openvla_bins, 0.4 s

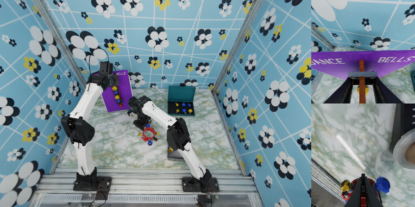R -91 161 863, -11 69 72, 58 -54 60, 8. L -287 -155 882, -10 -20 98, 99 -13 8, 40. Camera 880, 0 -63 -78

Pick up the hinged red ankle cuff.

129 100 115 124 141 183 0 128 128 128 128 128 128 0
